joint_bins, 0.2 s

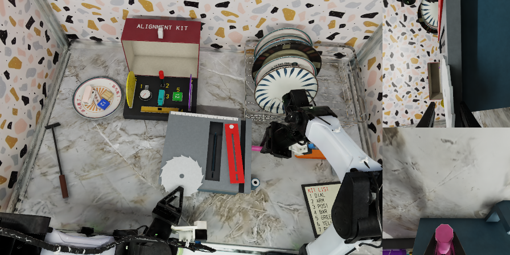R joints 10 106 75 -57 -19 103, 330 -194 69, 1 33 -94, -100 3 1, 15. L joints -90 74 13 39 -67 68, 152 58 132, 92 -36 -13, -13 4 -99, 30. Camera -7 22 887, 43 2 -90, 8 -100 1

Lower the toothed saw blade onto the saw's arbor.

128 128 128 128 128 128 0 128 128 128 128 128 128 83
